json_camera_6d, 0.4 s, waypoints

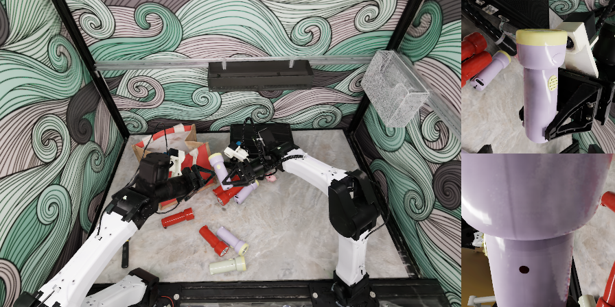R -12 95 780, -89 44 -9, 6 32 95, 37. L -75 79 734, 69 -12 72, 57 -53 -63, 65. Camera 879, -3 -66 -75
{"right": {"position": [-0.012, 0.095, 0.780], "rotation": [-0.448, -0.838, 0.312, 0.064, 0.318, 0.946], "gripper": 0.037}, "left": {"position": [-0.075, 0.079, 0.734], "rotation": [-0.450, -0.843, 0.294, 0.571, -0.525, -0.631], "gripper": 0.065}}

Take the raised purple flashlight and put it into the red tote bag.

{"right": {"position": [-0.013, 0.095, 0.783], "rotation": [-0.446, -0.838, 0.314, 0.072, 0.316, 0.946], "gripper": 0.018}, "left": {"position": [-0.032, 0.050, 0.794], "rotation": [-0.419, -0.857, 0.299, 0.582, -0.507, -0.636], "gripper": 0.066}}
